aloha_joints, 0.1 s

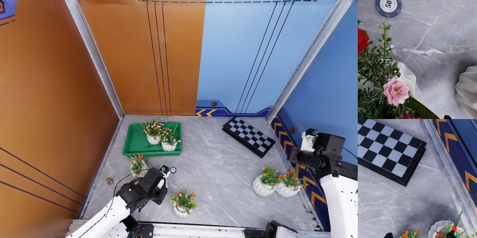R joints -21 65 69 -53 0 -1, 287 -418 265, 62 -24 -75, -36 -93 0, 46. L joints -37 49 33 -47 2 -9, 165 177 99, 35 -29 -89, -48 -87 10, 42. Camera -65 74 852, 68 4 -73, 4 -100 -1
[-0.640, 0.850, 0.571, -0.813, 0.028, -0.163, 0.44, -0.373, 1.137, 1.212, -0.919, -0.004, -0.011, 0.48]

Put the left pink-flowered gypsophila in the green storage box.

[-0.655, 0.927, 0.566, -0.730, 0.029, -0.181, 0.45, -0.373, 1.137, 1.212, -0.919, -0.004, -0.011, 0.48]
